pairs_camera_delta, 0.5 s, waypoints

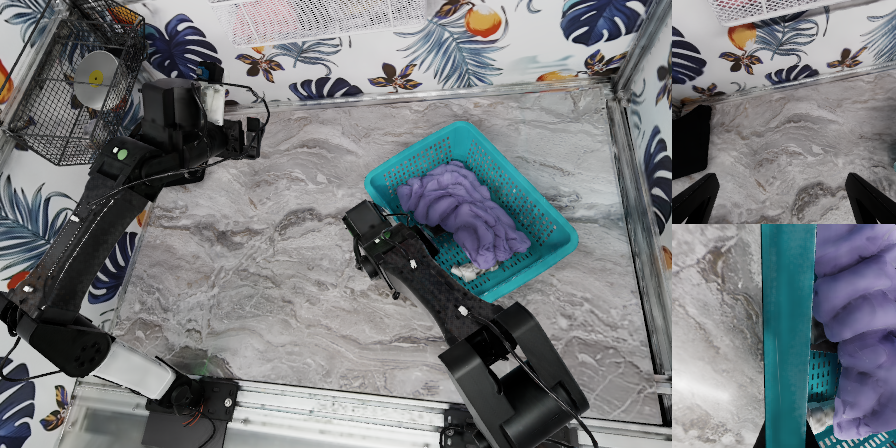R 162 56 804, 45 -1 89, 68 -65 -35, 11. L -181 -179 750, 27 -43 86, 96 18 -20, 92. Camera 843, -24 -42 -88

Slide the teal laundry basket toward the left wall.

R: position x=-38 y=+20 z=-9 rotation rx=+2.5 ry=-5.5 rz=-6.0 grip=-11 | L: position x=+0 y=+0 z=+0
